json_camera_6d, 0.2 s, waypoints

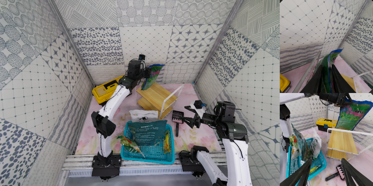R 256 115 611, -75 -15 64, 56 -66 50, 73. L 65 -170 750, 56 -47 68, 82 23 -52, 25. Camera 894, -1 -63 -78
{"right": {"position": [0.256, 0.115, 0.611], "rotation": [-0.342, -0.738, -0.582, 0.560, -0.657, 0.504], "gripper": 0.073}, "left": {"position": [0.065, -0.170, 0.750], "rotation": [-0.095, -0.851, -0.516, 0.822, 0.226, -0.523], "gripper": 0.025}}

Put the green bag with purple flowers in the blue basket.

{"right": {"position": [0.256, 0.115, 0.610], "rotation": [-0.342, -0.740, -0.579, 0.559, -0.655, 0.508], "gripper": 0.074}, "left": {"position": [0.072, -0.172, 0.713], "rotation": [-0.122, -0.834, -0.539, 0.790, 0.247, -0.561], "gripper": 0.000}}
